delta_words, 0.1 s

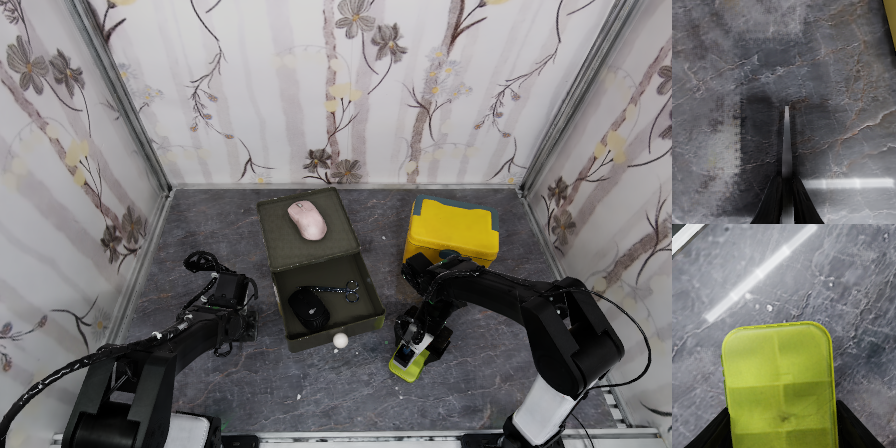R 184 848 320, -22 93 -29, -77 1 63, 67. L -216 872 386, -1 93 38, 100 1 1, 7. Camera 886, 1 78 63, 100 -1 0

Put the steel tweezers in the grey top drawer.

R left 1 up 8 tipaway 0 close 16 L left 2 down 3 near 17 tipnear 4 close 7
